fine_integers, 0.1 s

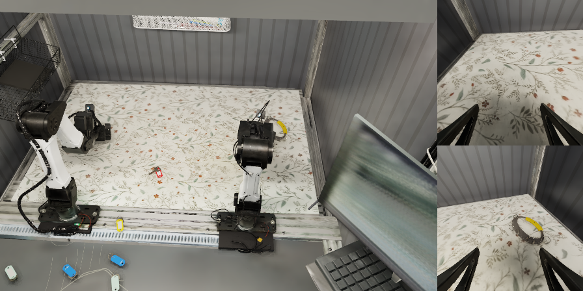R 365 -348 96, 93 -19 -32, -22 -97 -6, 95. L 398 326 40, 86 17 -47, 14 -99 -9, 95. Camera -612 -248 1045, 68 4 -73, 6 -100 0
36475,-34757,9595,24677,-3213,17828,9520,39798,32625,3984,-25739,-1185,-15228,9520

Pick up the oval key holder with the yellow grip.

37361,-35081,9306,24905,-2917,17316,9520,39865,31897,4477,-25925,-807,-15411,8974
